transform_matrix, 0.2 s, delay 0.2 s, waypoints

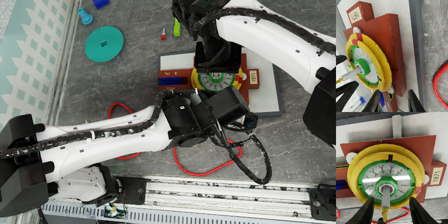R 309 10 110, 2 -3 -100, -6 -100 3, 52. L 223 37 93, 56 -8 -83, -81 17 -56, 36. Camera -1 3 712, 31 21 -93, 7 -98 -20
right matrix: 0.998 -0.057 0.018 0.309 -0.056 -0.998 -0.029 0.010 0.020 0.028 -0.999 0.110; gripper: 0.052
left matrix: -0.181 -0.810 0.558 0.223 -0.983 0.168 -0.076 0.037 -0.032 -0.563 -0.826 0.093; gripper: 0.036

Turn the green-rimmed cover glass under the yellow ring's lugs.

right matrix: 0.998 -0.059 0.013 0.308 -0.059 -0.998 -0.035 0.010 0.015 0.034 -0.999 0.108; gripper: 0.053
left matrix: -0.146 -0.782 0.605 0.232 -0.989 0.119 -0.085 0.030 -0.006 -0.611 -0.791 0.104; gripper: 0.035
